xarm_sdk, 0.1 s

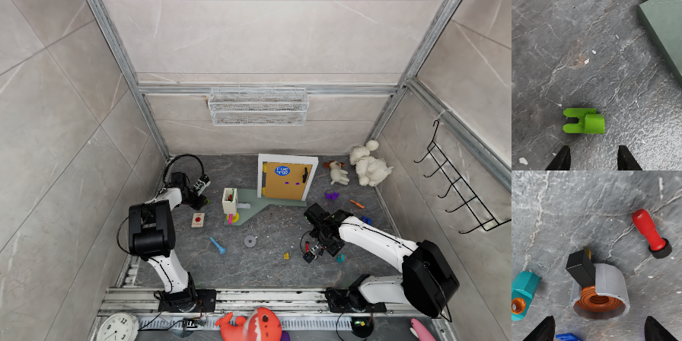R 198 -226 66, 17 -21 -96, 76 65 -1, 72. L 405 315 52, 42 -29 -86, -56 -83 0, 36. Camera -120 63 901, 64 0 -77, 0 -100 0
right.set_servo_cartesian([198.3, -225.6, 66.4, -179.5, 15.4, 130.6])
right.set_gripper_position(658)
left.set_servo_cartesian([404.6, 314.9, 51.5, 179.8, -30.7, -33.8])
left.set_gripper_position(331)

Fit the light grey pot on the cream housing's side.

right.set_gripper_position(660)
left.set_servo_cartesian([403.4, 315.1, 52.4, 180.2, -30.9, -34.1])
left.set_gripper_position(337)
